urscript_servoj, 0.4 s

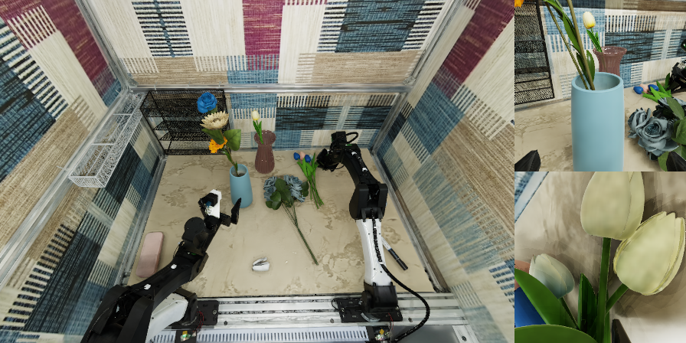R joints 0 156 148 -53 -17 41, 622 -248 26, 44 30 -85, -48 -72 -50, 20. L joints -20 64 15 49 3 0, 330 172 202, 92 -39 -1, -39 -92 0, 90. Camera -85 59 870, 62 0 -78, -2 -100 -2
servoj([0.0086, 2.7181, 2.5748, -0.9308, -0.3003, 0.7193]) # right
rq_move(200) # right
servoj([-0.3547, 1.1224, 0.2637, 0.8582, 0.0467, 0.0079]) # left
rq_move(2) # left

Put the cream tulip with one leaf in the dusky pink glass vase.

servoj([0.0072, 2.7040, 2.5387, -0.9097, -0.2993, 0.7221]) # right
rq_move(255) # right
rq_move(0) # left
